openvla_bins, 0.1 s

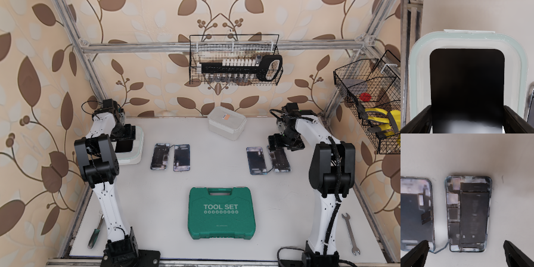R 361 71 1010, 3 52 85, 100 -6 0, 91. L -355 22 1077, 0 36 93, 99 -10 4, 78. Camera 893, -4 -66 -75

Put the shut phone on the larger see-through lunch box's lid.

128 128 128 128 128 128 255 128 130 127 125 128 128 153
